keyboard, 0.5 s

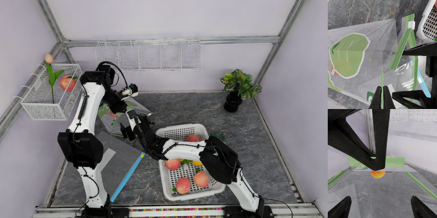R -168 691 502, -56 19 81, 82 0 57, 88. L -193 636 526, 27 94 19, 56 1 -83, 1. Camera 875, 0 77 64, 100 1 0

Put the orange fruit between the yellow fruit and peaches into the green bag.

R> d9 r21 s12 i1 j1 L> x1
